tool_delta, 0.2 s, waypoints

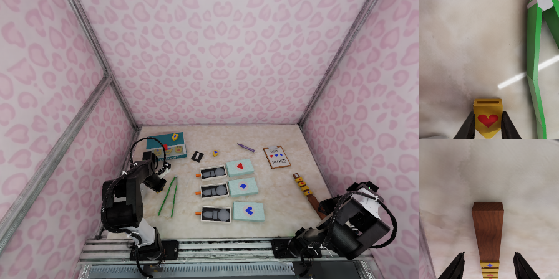R 536 834 271, -5 98 20, -96 0 -27, 52. L -270 875 391, 4 100 7, 87 0 -49, 28. Camera 893, 0 77 64, 100 0 0

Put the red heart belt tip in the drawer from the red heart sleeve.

R500500500500500500499 L510508459500500504472
